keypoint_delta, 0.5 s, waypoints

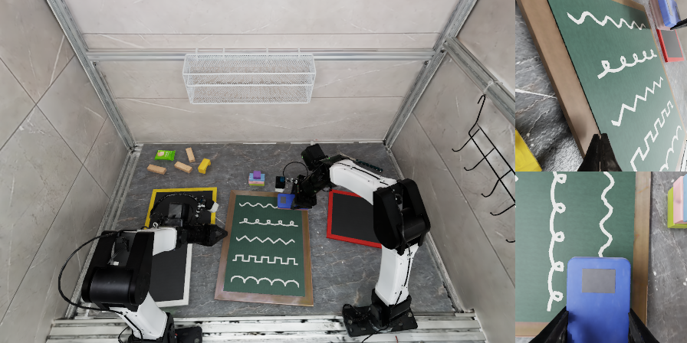R 136 819 516, -43 90 6, 5 -5 100, 53. L -109 857 404, 74 61 30, 68 -62 -40, 0. Camera 898, 1 78 62, 100 -1 0

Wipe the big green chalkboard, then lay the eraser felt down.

R490493510493497529493492499 L500500500
